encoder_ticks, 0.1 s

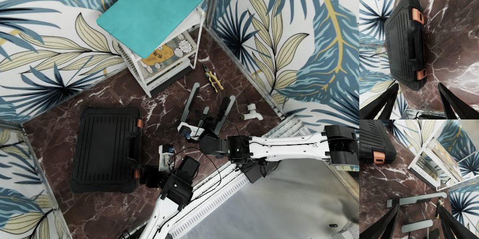R joints 53 70 32 5 46 -15, 287 -119 163, 91 4 -40, 30 -75 59, 77. L joints -65 90 67 -70 -43 -23, 213 116 152, 59 31 -75, -48 -61 -63, 74. Camera 177 24 814, 20 -16 -97, -56 -83 2
2652,2845,2410,2100,2573,1876,77,1304,3073,2810,1255,1556,1785,74

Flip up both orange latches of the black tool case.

2606,2834,2349,2282,2431,1654,82,1246,3139,2782,1202,1452,1657,81
